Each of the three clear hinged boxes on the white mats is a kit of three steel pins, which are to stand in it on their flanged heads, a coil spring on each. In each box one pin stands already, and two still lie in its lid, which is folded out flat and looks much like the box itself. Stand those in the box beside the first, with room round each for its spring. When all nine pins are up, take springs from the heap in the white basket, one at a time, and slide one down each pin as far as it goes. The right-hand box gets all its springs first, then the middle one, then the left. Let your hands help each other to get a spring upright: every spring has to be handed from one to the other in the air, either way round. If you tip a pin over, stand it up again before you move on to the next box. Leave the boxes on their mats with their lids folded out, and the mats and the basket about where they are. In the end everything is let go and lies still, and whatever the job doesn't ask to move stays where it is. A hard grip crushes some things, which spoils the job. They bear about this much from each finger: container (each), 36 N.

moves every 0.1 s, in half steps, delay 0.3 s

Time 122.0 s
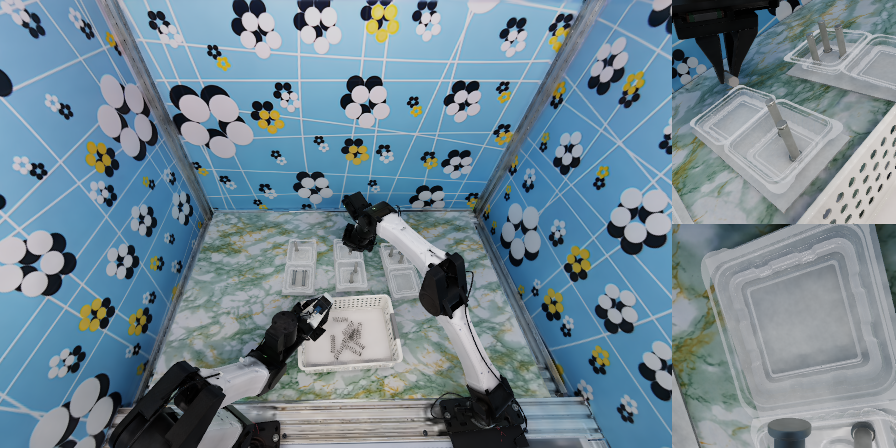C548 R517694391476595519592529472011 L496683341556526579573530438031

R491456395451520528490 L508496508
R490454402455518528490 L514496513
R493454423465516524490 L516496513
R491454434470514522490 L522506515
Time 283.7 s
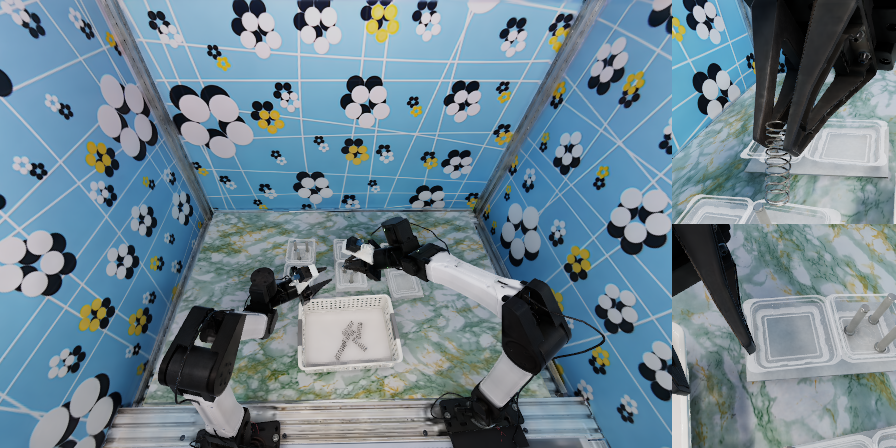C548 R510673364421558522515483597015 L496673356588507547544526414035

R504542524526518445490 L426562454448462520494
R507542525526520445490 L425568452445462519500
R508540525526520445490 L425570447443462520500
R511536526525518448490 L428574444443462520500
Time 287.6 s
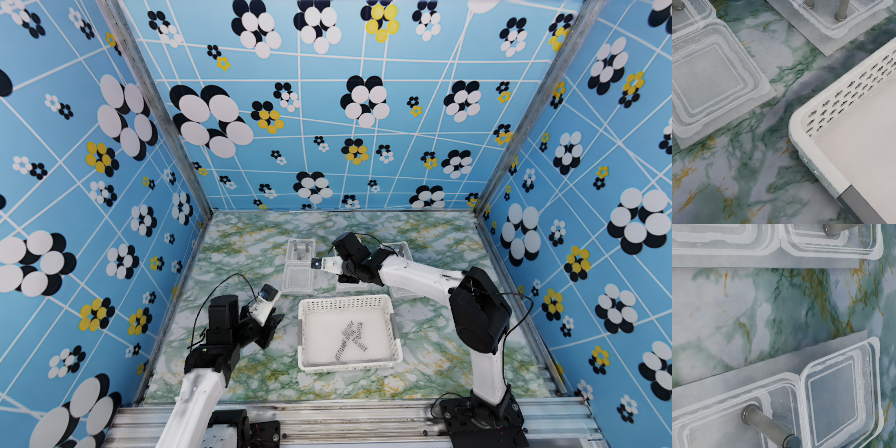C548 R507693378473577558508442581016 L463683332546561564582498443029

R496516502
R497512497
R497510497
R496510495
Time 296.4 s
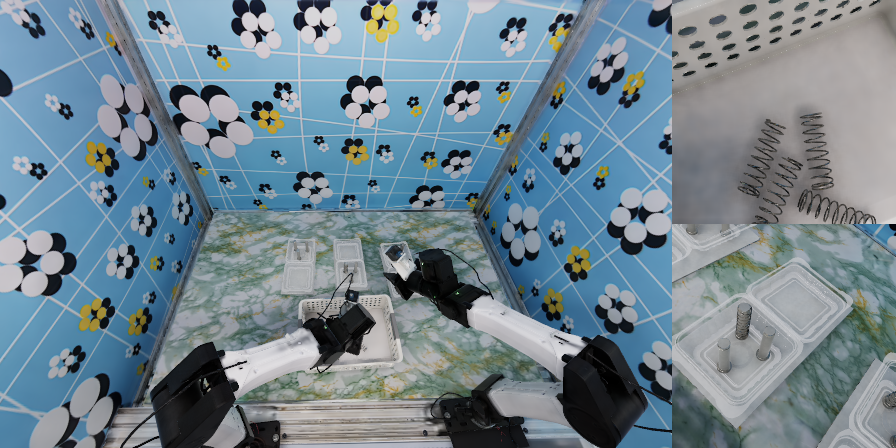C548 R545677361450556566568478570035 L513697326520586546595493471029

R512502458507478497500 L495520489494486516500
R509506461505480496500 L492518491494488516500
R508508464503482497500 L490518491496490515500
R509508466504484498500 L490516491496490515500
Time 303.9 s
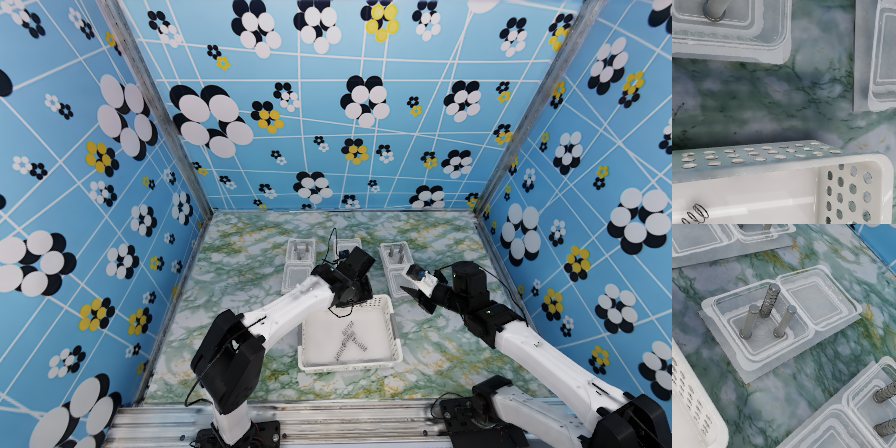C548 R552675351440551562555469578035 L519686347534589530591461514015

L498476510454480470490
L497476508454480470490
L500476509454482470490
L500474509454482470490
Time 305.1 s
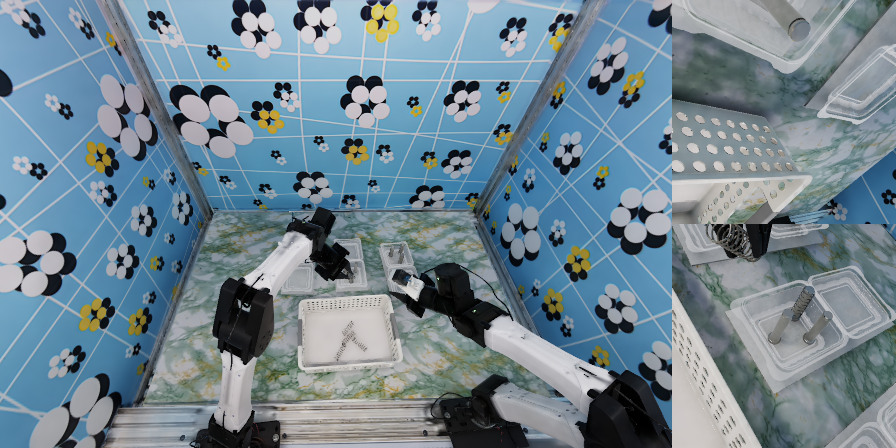C548 R541679349439555557548469582035 L513683360562579496560457568015

R448458527511504510500 L508476499480494485490
R456460524511504510500 L505478496483494486490
R465462520508504509500 L504480494486496488490
R470464517508504509500 L505480496487496490490
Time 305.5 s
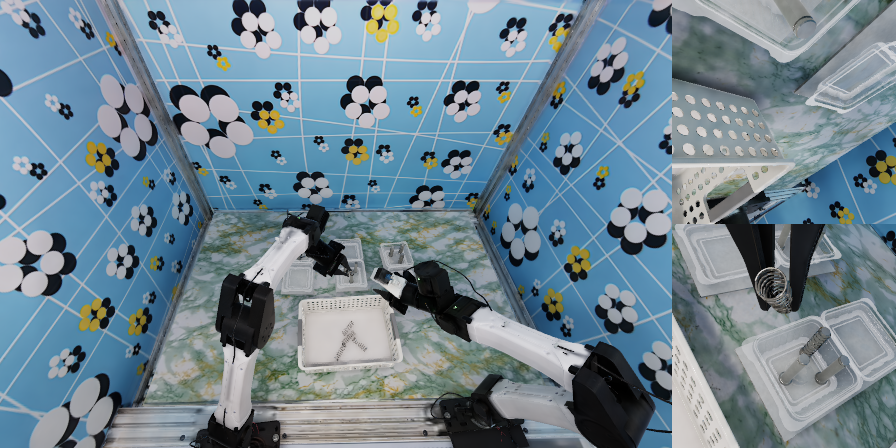C548 R533678352438553557547466582035 L512682361567574491554460574015

R471466515508502509500 L506482498487496490490
R471468513507502510500 L506482498490496491490
R471468513506502508500 L506482498490496491490
R470466515506502508500 L506482498490498491490
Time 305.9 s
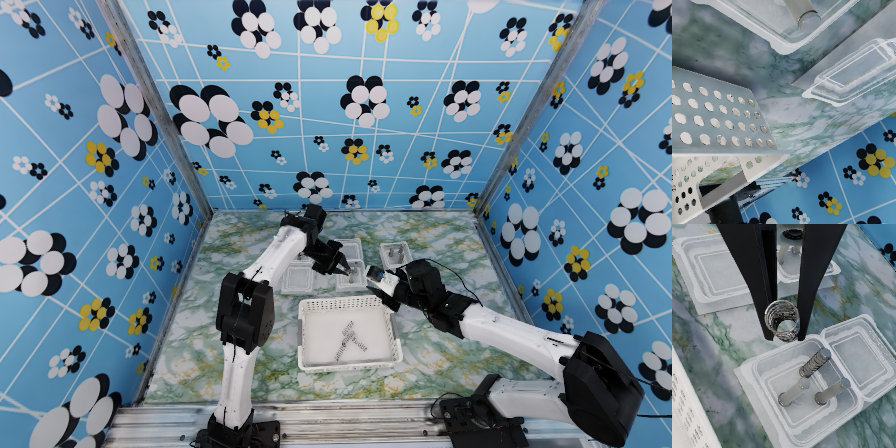C548 R528677353437551559547465581035 L512681361569572489551463578015

R473466514506502508500 L506482498490498491490
R480470513506502508500 L506482498492498492490
R485472511506502508500 L505482496492498492490
R487472510506502508500 L507482495495500493490
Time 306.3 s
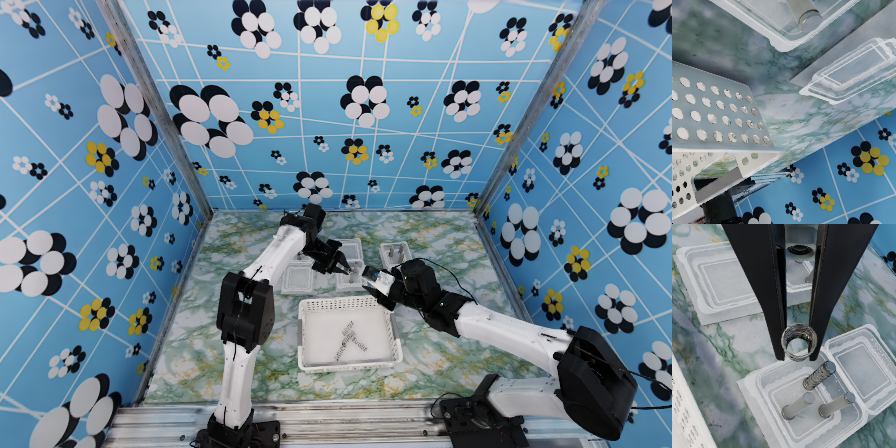C548 R525677353437551558546464581035 L512681362570570489549464579015

R486472508506502508500 L507482495495500493490
R488474507504502509500 L505486496496500495490
R490476507503500507500 L503492497
R494482507
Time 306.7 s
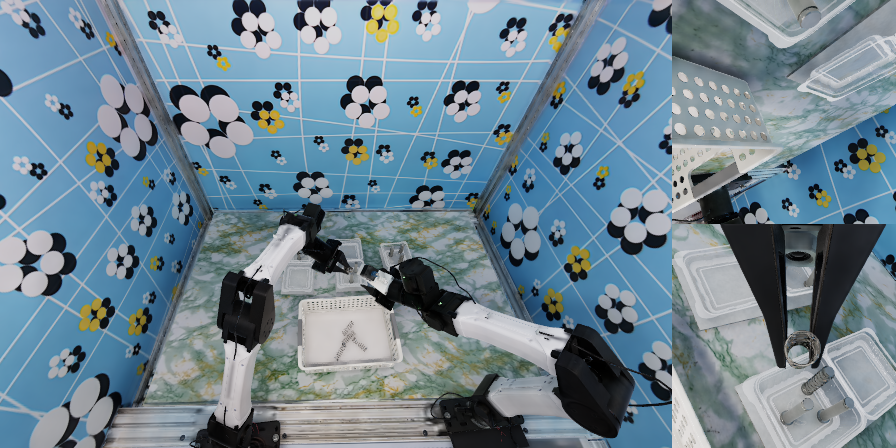C548 R524676354437550559547464581035 L512680362571569488548464580015

R497492503
hold
R502504499
hold
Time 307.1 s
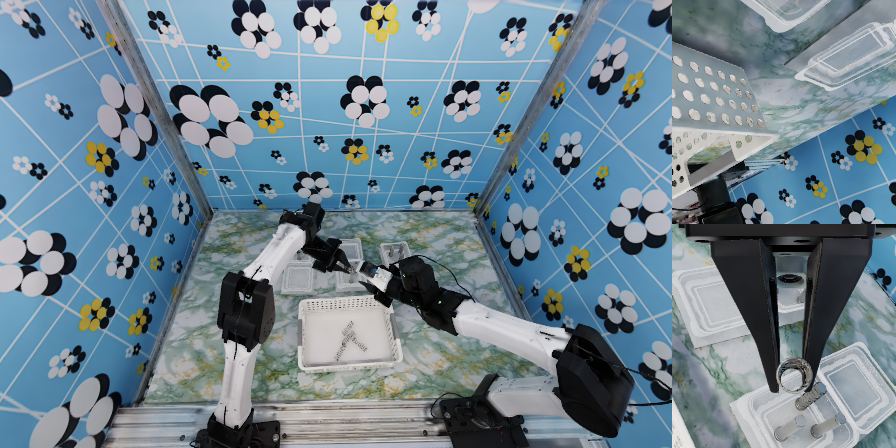C548 R523673355435547560548464580035 L512679361572568487547465581015

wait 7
R493502505
R487504510
R475502517
R468496522
R466488521
R475486513504502505500
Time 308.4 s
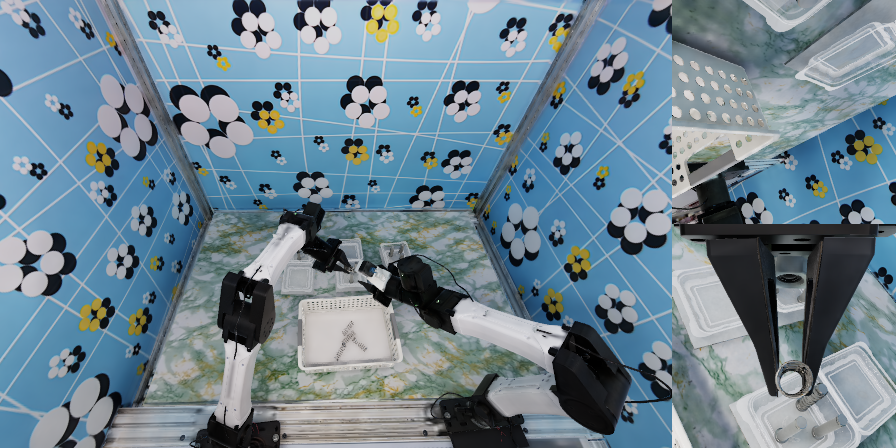C548 R522674356436548560548465580035 L512679361572568487547465581015

R479486511504502505500
R481486511
R477486512
R478486510
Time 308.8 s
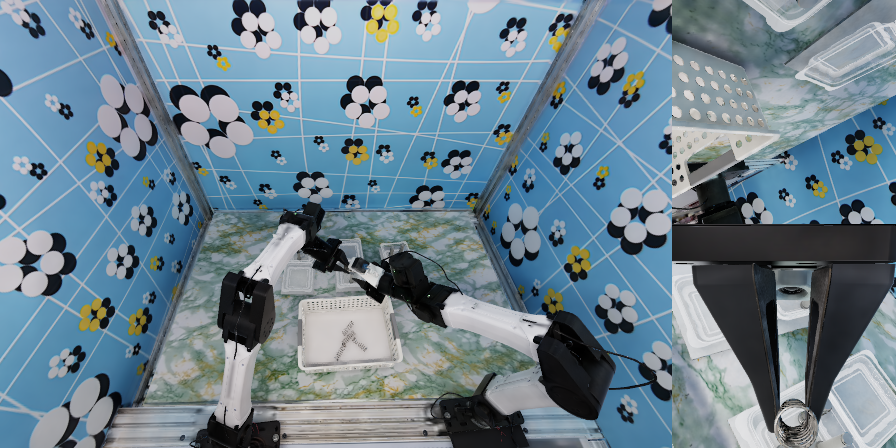C548 R518675358436549559548465581035 L512679361572568487547465581015

R480484509
R480486509
R482486508
R485488506
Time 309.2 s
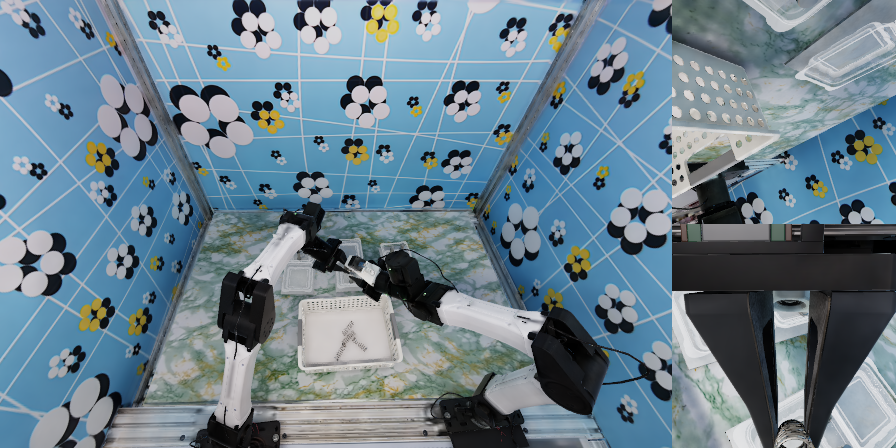C548 R516674359436548559548465580035 L512679361572568487547465581015

R490490502
R492494501
R492494501
R492494501
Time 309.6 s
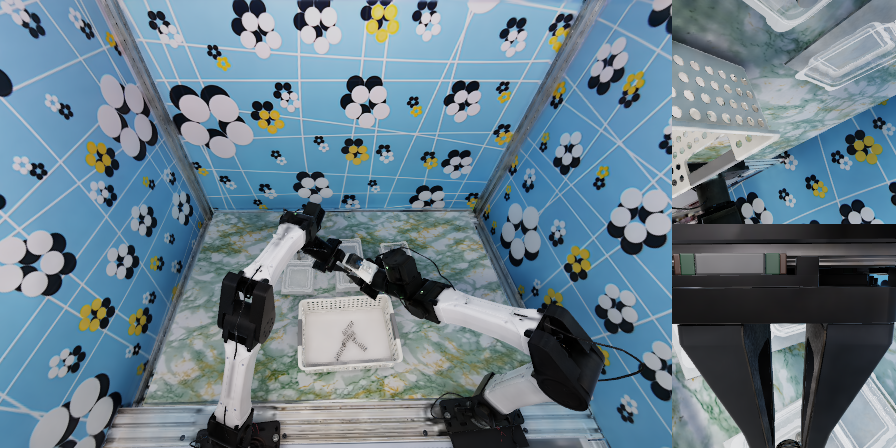C548 R515673360436548560548465580035 L512679361572568487547465581015

R492494501
R494494501
R496496502
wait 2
R500498500502500499465
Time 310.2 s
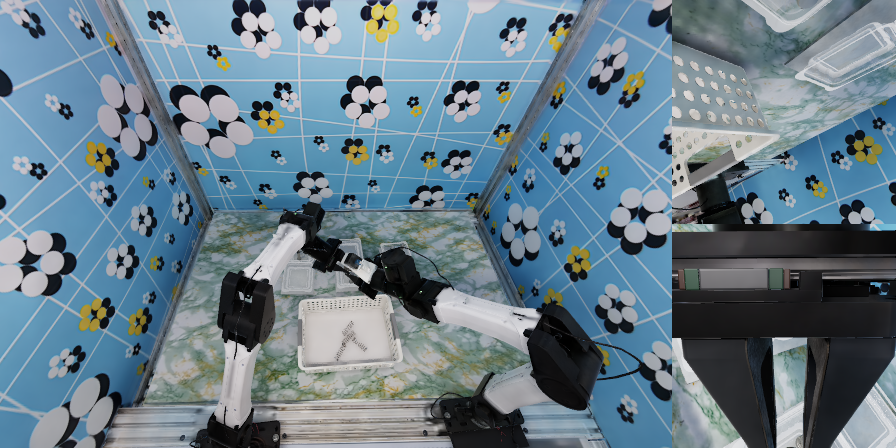C548 R514673360435547560548465580035 L512679361572568487547465581015

R500498500502500499465
R500498500502500499485
R500498500502498499485
R500498500502498499486
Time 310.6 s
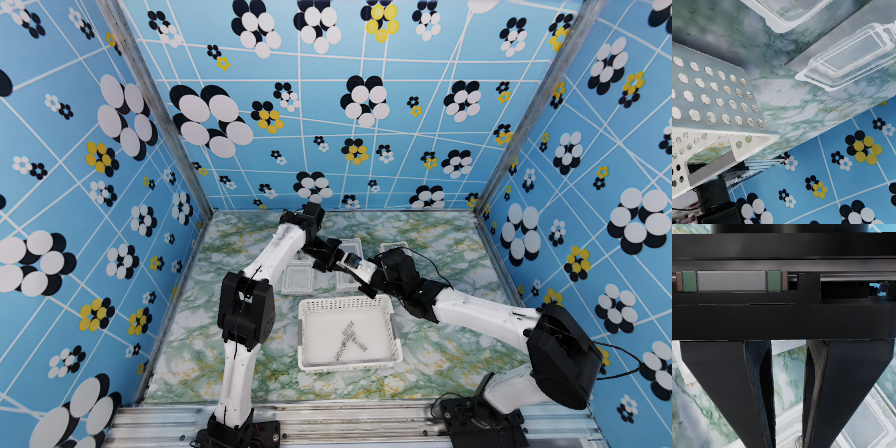C548 R514673360436547560549464580015 L512679361572568487547465581015

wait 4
L500500500500500500514
L500500500500500500510
L498500501500500500519
L498500501500500500510
L490492502500500500506
L484486503
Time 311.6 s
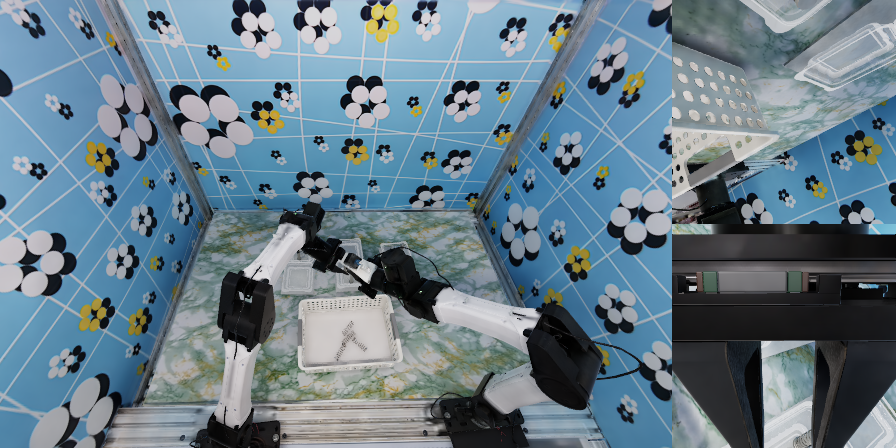C548 R514673361436547560548463580015 L512679361572568487547465581027

L469478498501502502500
L457474492501506502500
R502504504498500496490 L445482474506514504500
R502506506499500492490 L438494457514522507500
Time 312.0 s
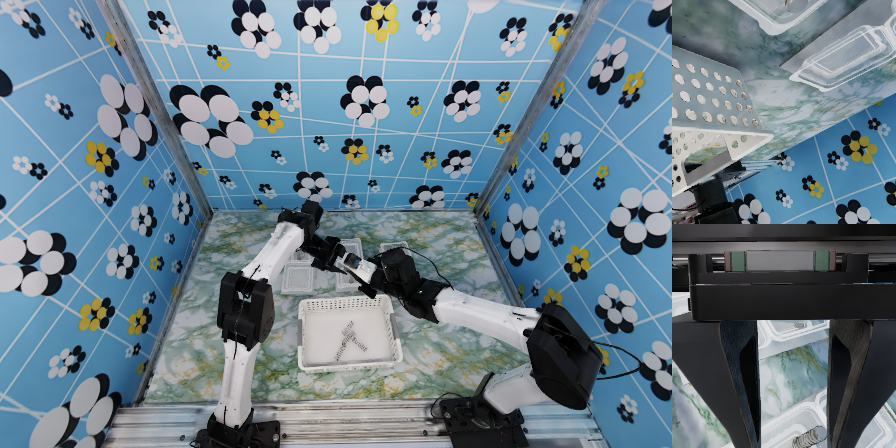C548 R514673361436547560548463580015 L511677363573568488546464581035

R505516511500496480490 L433508435521530508500
R508534514497494468490 L432506423528536510500
R513544510495496467490 L449492437529532507500
R517554510493496459490 L449490443533534505495
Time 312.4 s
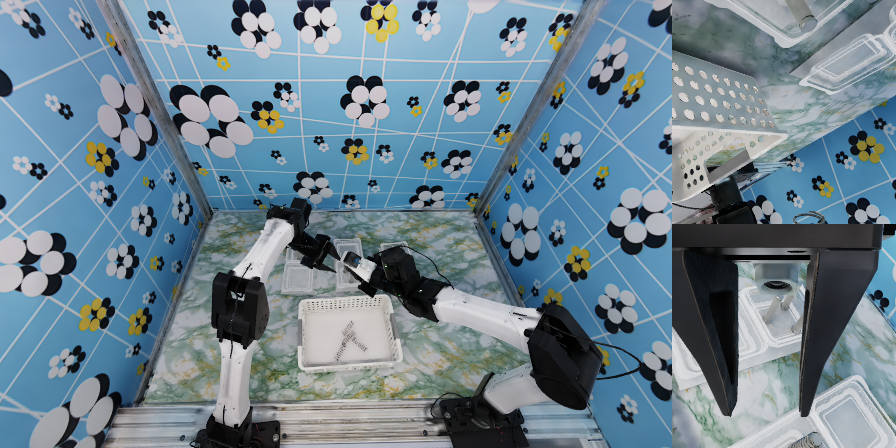C548 R513670362435546561547461579015 L501678361570570486552463577035

R522558510494494455490 L445500439534536507495
R519552509493494459490 L452504444527530506500
R522556510494494457490 L448504446531532506500
R523560508494492450490 L446506445535536506500
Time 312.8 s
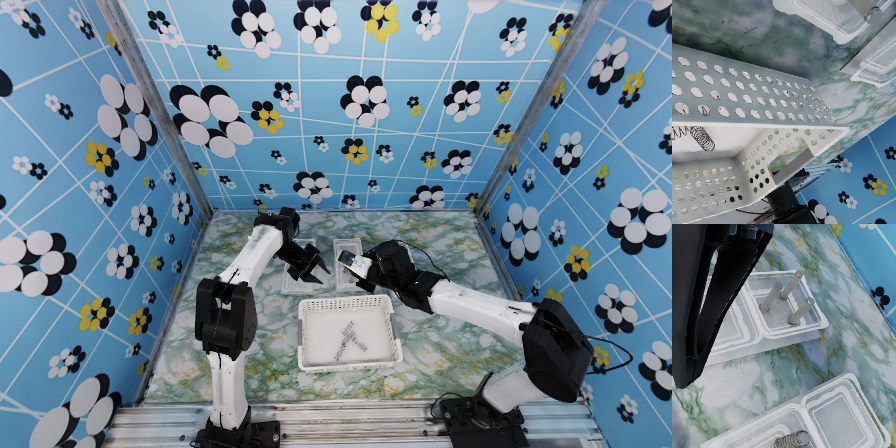C548 R512672364440554559538454580015 L492679352565574485564456563030

R522554506494494457490 L454504450531530506500
R524556505494494455490 L450504450533532505500
R526558504493492453490 L451504452535532506500
R523552503493494459490 L457506456528528505500
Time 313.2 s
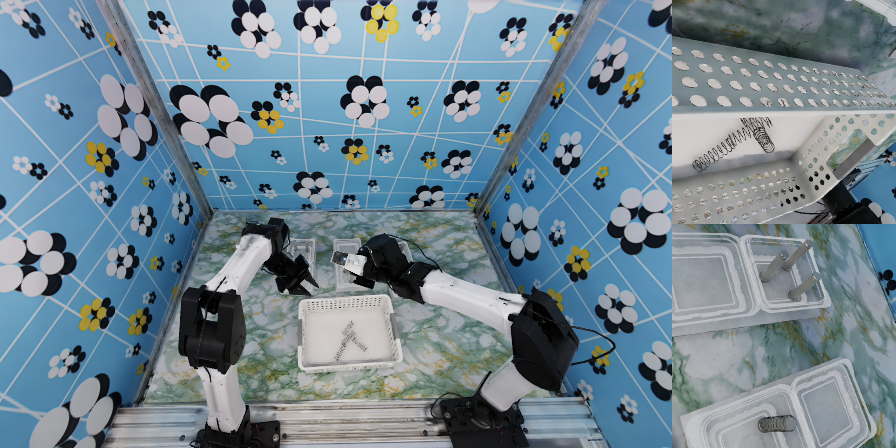C548 R512676368448562558527448581015 L484682345561578485573452549030

R525552502493494459490 L461504460527528506500
R526550500492494462490 L466504467526526504500
R525548502493496464490 L468506462521524504500
R523544499494496470490 L473502468519520503500
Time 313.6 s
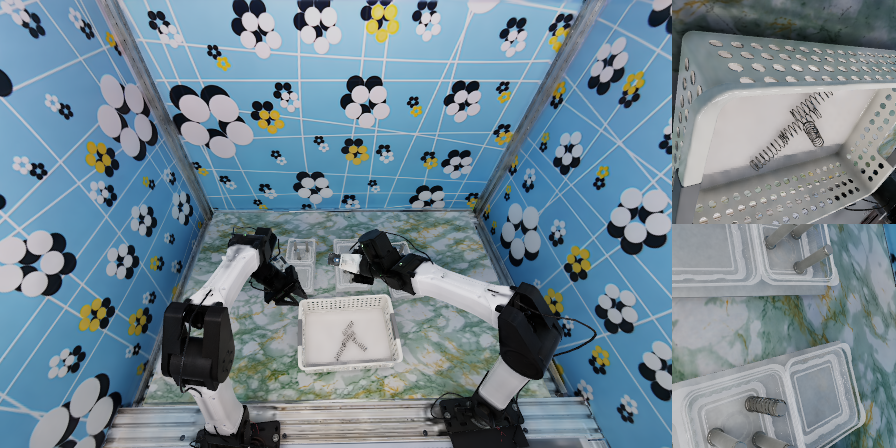C548 R513679370455569557517444581015 L478683340558581488578449536030

R525544498493498475490 L480498474517518504500
R526542500492498477490 L483498477514516503500
R523540503491498480490 L484500474512514503500
R524538505492500482490 L484500474512512503500
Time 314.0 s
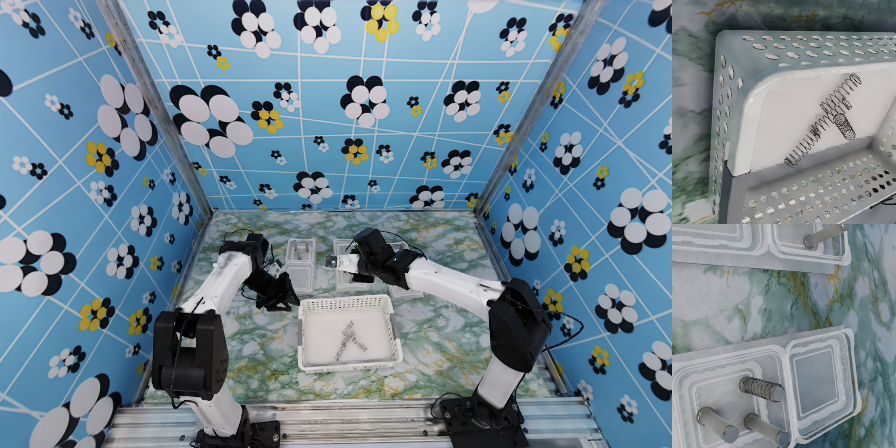C548 R515682372463574556507442581015 L473685336555583490582448524030

R524534500493500483490 L490498476510510502500
R524534500493500488490 L490496478510510502500
R524534500493500490490 L489498479509510500500
R522534499492502491490 L489498481509508500500
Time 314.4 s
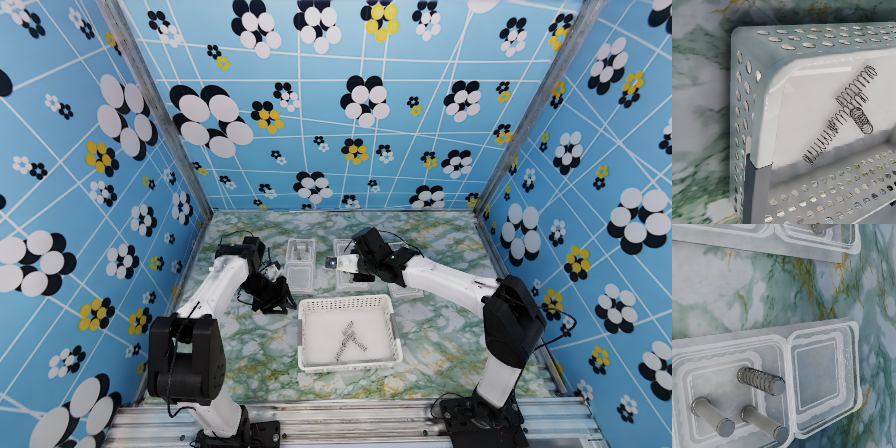C548 R516684374466575556503441581015 L470685334553584490584449518030

R518534497492502491490 L495496483507506501500
R514532492492500491490 L498494486506506499500
R511528491492500492490 L501494487504506500500
R512528493492500492490 L501496487504504500500
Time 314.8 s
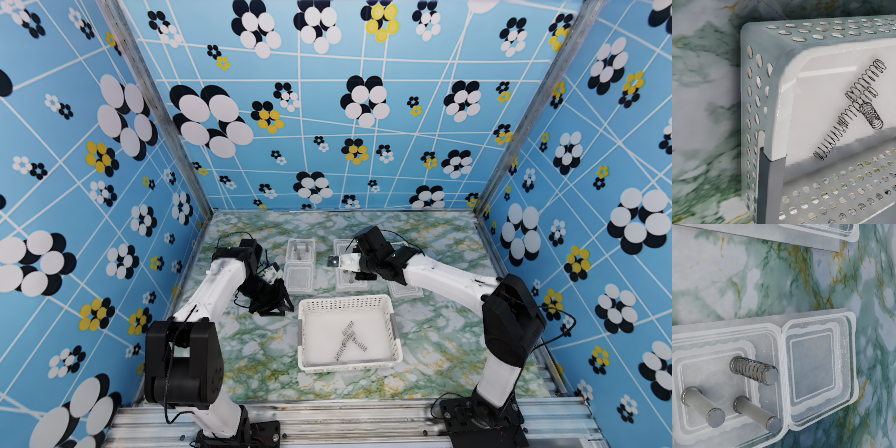C548 R517685375467576556503441581015 L469686333553584491584449515030

R512526493492502492490 L501494487
R512526493492502492490 L502494488
R511520491493502494490 L501496493
R508512494496500495490 L502500495
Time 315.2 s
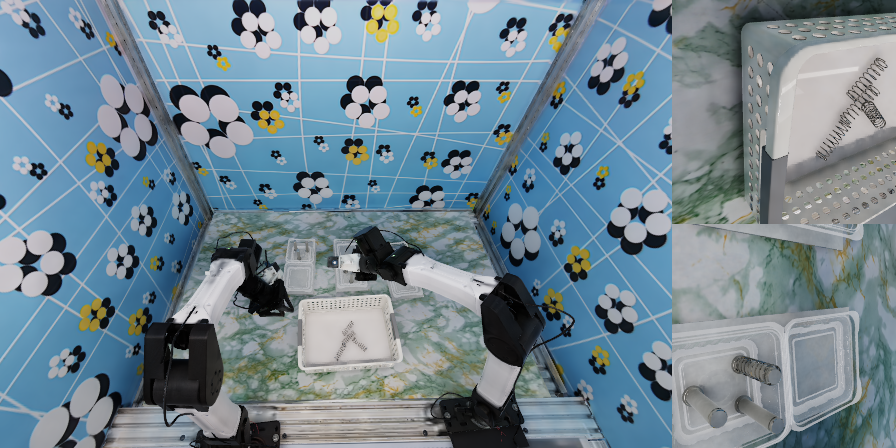C548 R517686375467576556503441581015 L469686333553585491585449513030

R507508495 L500502496
R505506496 L501502497
R503504497
R501504497
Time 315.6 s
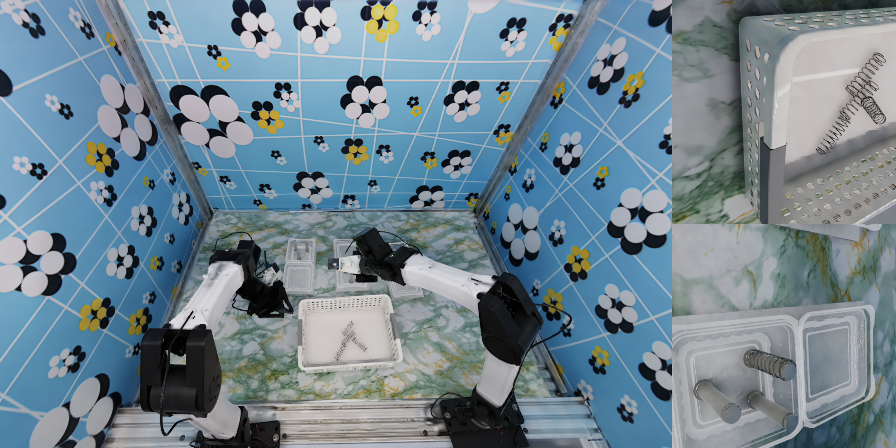C548 R518688374469578554501444583015 L469685332553585492585448512030

R501504497
R501504497
R501504497
hold
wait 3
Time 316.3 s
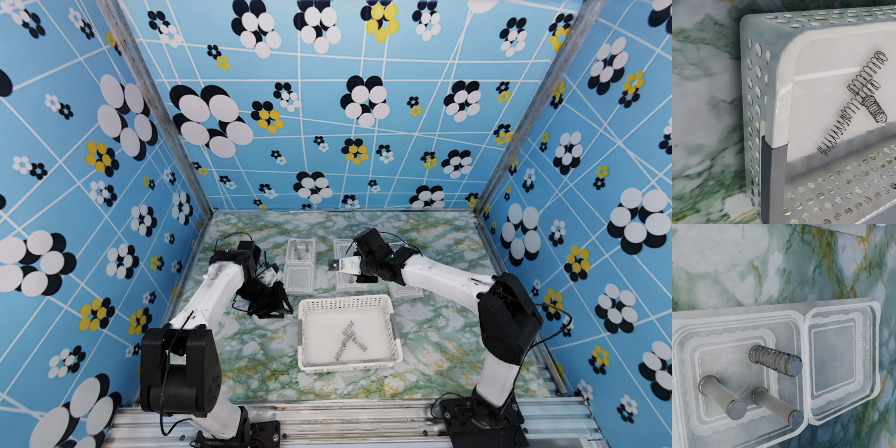C548 R519689374470579553501444583015 L469685332553585492585448512030

R496504506
R493510509
R490518517503498503490
R489522524
R488518527506498504490
R487512525504498505490
R487508521505498507490
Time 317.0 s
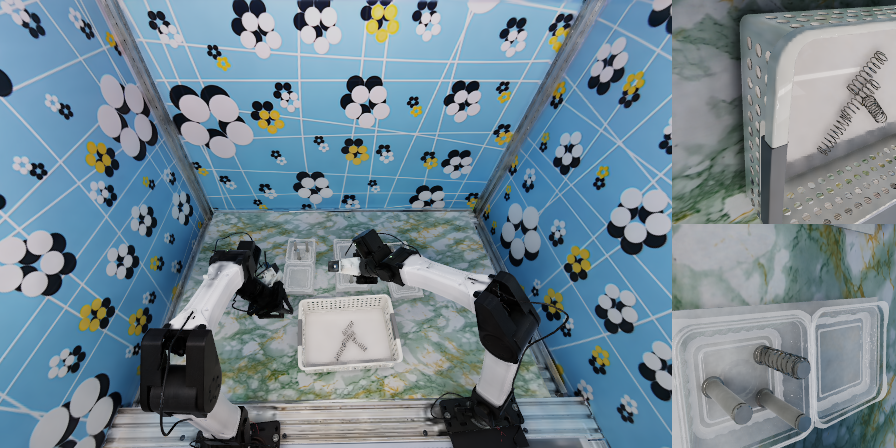C548 R519692375471579553500444583015 L469685332553585492585448512030

R487506521505498507490
R485504522505498507490
R486508519505498507490
R487506516502498506490
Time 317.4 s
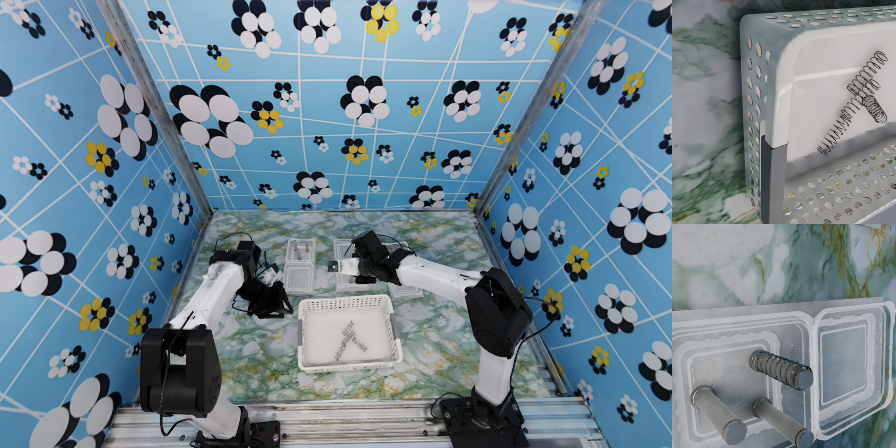C548 R518694377471579554500444583015 L469685332553585492585448512030

R488502514502498506490
R490498511502498506490
R489494509502498506490
R489492509502498506490
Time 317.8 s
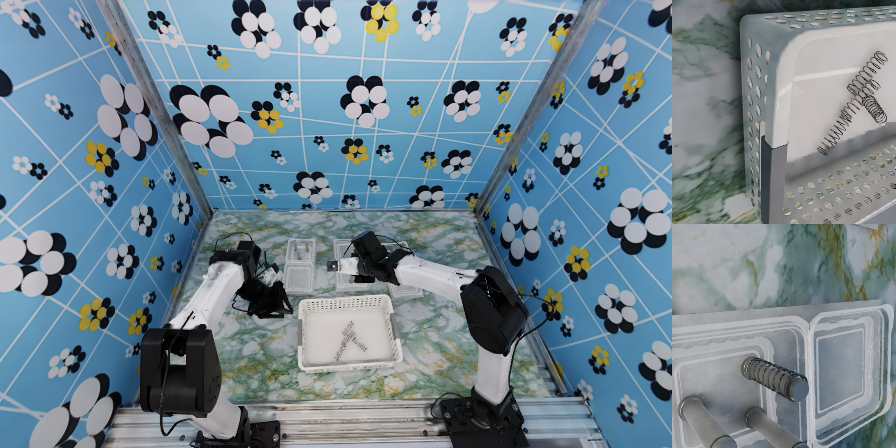C548 R518697379471579554500443582015 L469685332553585492585448512030

R490494507502498506490
R491494508502498506490
R491494508
R493496505
R495494504
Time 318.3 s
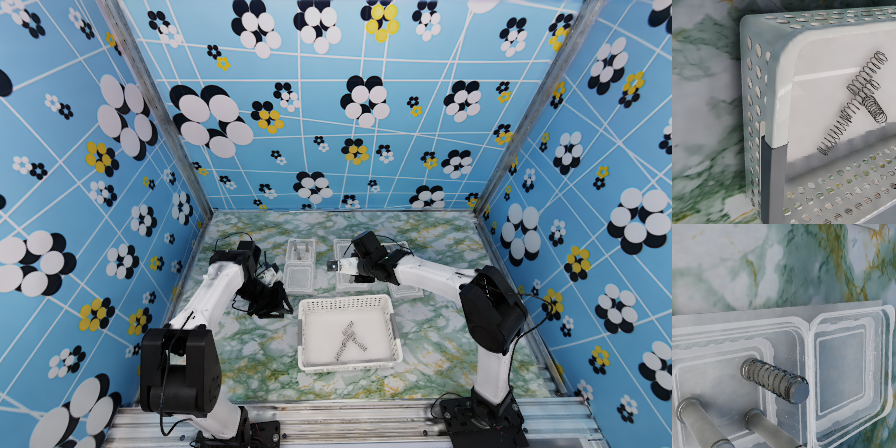C548 R518697379470578555500443582015 L469685332553585492585448512030

R494494502
R496494502
R497494503
R499494503
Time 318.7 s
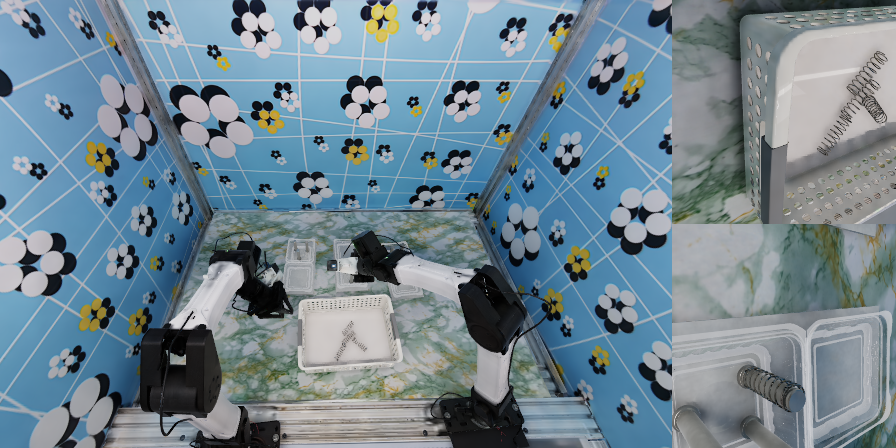C548 R517697380469578554500443582015 L469685332553585492585448512030

R499494503
R498496501
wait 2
R503500503500502500490
R509500505
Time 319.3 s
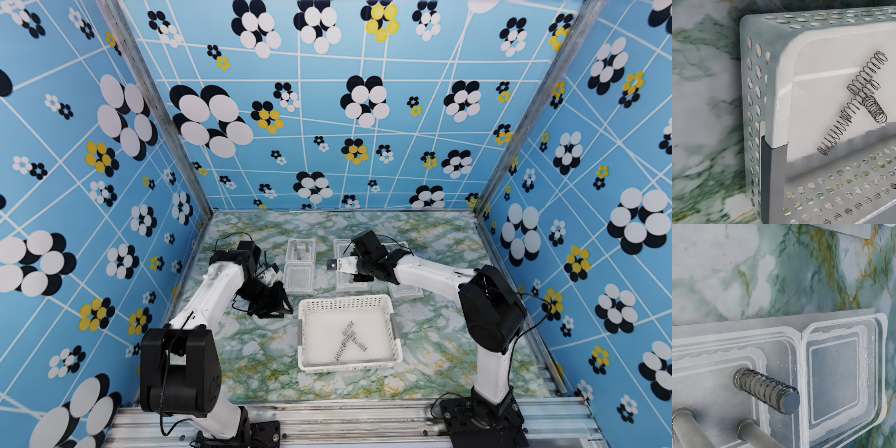C548 R517696380468577555500442582015 L469685332553585492585448512030

R511500506500504500490
R513500510
R510500509498510505490
R508500509495516509490
R506500508492524517490
R506500508488530523490
R506502508486538528490
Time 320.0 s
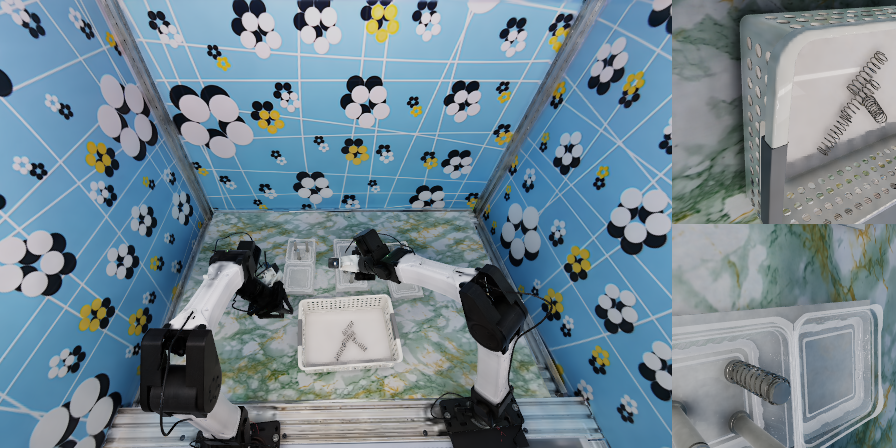C548 R518696381469577556503442582015 L469685332553585492585448512030

R504502509483542531490
R504502509482544534490
R504502509481546537490
R505502511481548537490
